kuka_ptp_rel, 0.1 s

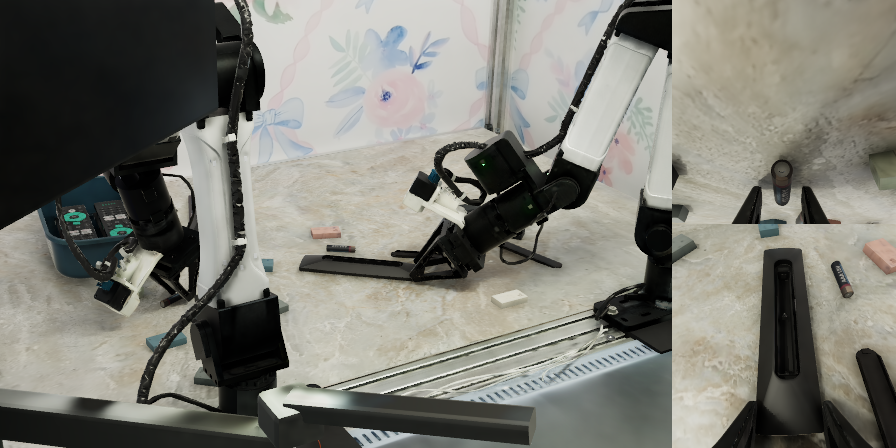R joints 44 88 16 34 -5 -3, 228 -64 17, 50 60 -62, 77 -64 -1, 43. L joints 2 100 56 -38 17 -114, 320 264 17, 14 -29 -95, 91 42 1, 23. Camera -829 658 639, 80 -44 -40, -48 -88 1

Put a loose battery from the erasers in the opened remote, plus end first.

R: GRIP(32.4)
L: PTP_REL {A1 0.09, A2 -0.04, A3 -0.08, A4 0.04, A5 0.34, A6 0.01}
L: GRIP(23.8)
